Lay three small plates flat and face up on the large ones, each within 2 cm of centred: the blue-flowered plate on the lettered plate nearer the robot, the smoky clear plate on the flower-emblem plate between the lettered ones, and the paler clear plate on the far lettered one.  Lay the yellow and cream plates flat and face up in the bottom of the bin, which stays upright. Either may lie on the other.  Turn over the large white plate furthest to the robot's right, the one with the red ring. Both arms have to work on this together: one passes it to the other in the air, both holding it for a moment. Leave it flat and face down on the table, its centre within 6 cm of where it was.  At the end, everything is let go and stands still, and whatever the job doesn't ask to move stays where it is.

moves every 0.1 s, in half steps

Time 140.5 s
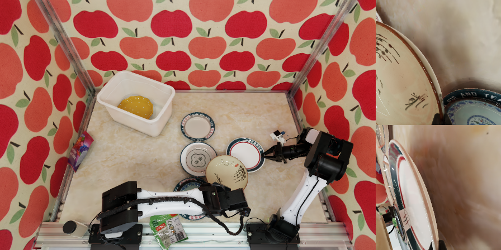C557 R586729354418556509556583495004 L530712308524587543467549419005

R501406497 L451396600523466488496
R501410493 L458398597525468487496
R500432491 L481416571524476485496
R500438491 L481418571525476487496
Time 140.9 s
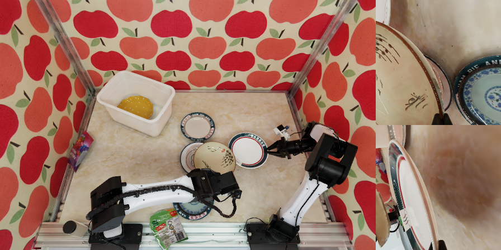C557 R586719355418556509556583495004 L521706318517586548476551417005

R500442491 L475416577525474487496
R501436493498500501496 L465410588525470487496
R502444495 L475412581527474486496
R502454495 L473410582528474485496
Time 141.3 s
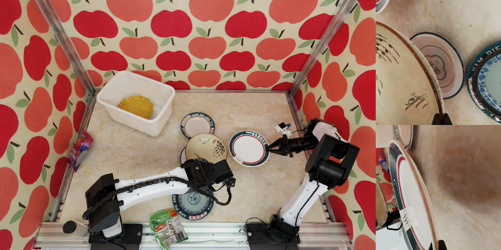C557 R586714354418556509556583495005 L514701326511585551483552416005

R501468493 L469412582529474487496
R502474495 L461410589527472488496
R503476496 L470416579527476488496
R503476496 L468414580528476490496
